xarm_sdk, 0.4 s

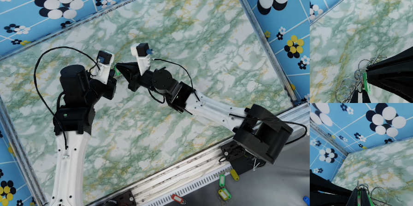R 467 19 172, 76 62 -16, 40 -65 -64, 3. L 463 56 161, 43 -54 -73, -77 -64 2, 5. Camera 281 -23 815, 4 -2 -100, -42 -91 0
right.set_servo_cartesian([467.0, 19.0, 171.6, -104.2, -48.4, -40.1])
right.set_gripper_position(28)
left.set_servo_cartesian([463.1, 55.5, 161.1, 178.6, -43.4, -49.1])
left.set_gripper_position(43)

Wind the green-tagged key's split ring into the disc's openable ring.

right.set_servo_cartesian([467.2, 17.4, 167.0, -101.0, -38.6, -41.4])
right.set_gripper_position(0)
left.set_servo_cartesian([463.3, 56.7, 162.4, 179.0, -43.4, -49.3])
left.set_gripper_position(0)
